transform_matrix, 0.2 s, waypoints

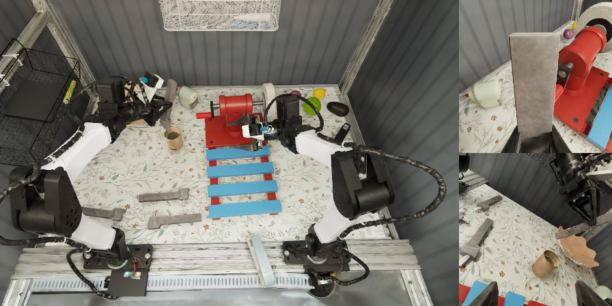R 303 -53 220, -1 99 -14, 85 9 52, 62. L 420 157 247, 64 -65 -40, -73 -68 -6, 24. Camera -177 -38 863, 54 -1 -84, -2 -100 -1
right matrix: -0.530 0.848 -0.014 0.303 0.110 0.085 0.990 -0.053 0.840 0.524 -0.139 0.220; gripper: 0.062
left matrix: 0.237 -0.727 0.645 0.420 -0.326 -0.685 -0.652 0.157 0.915 -0.055 -0.399 0.247; gripper: 0.024

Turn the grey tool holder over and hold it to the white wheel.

right matrix: -0.539 0.836 -0.101 0.294 0.083 0.173 0.981 -0.045 0.838 0.521 -0.163 0.215
left matrix: 0.111 -0.699 0.707 0.431 -0.275 -0.705 -0.653 0.155 0.955 -0.122 -0.270 0.278; gripper: 0.000
